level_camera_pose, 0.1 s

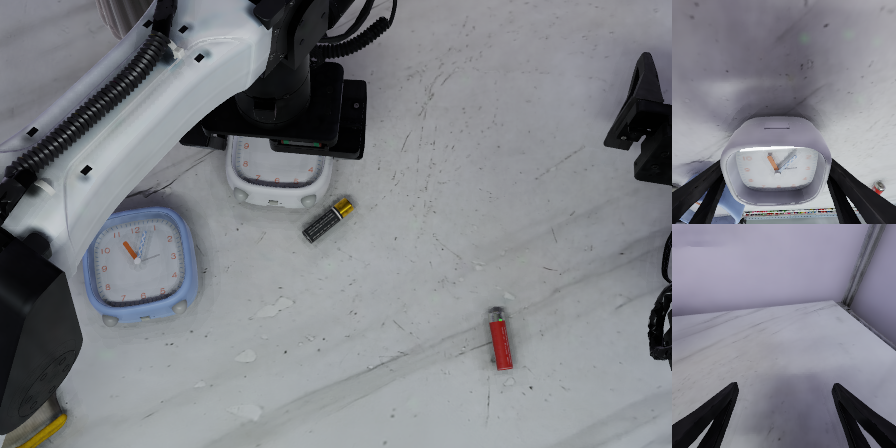R 300 681 251, 12 30 94, 99 6 -15, 94. L -50 714 207, 0 99 -13, 100 -1 -9, 95. Camera 753, 0 98 19, 100 0 0
R575670313512530594599506485094 L487678302500599487600499491095

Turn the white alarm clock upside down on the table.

L487681300499599484600499491095
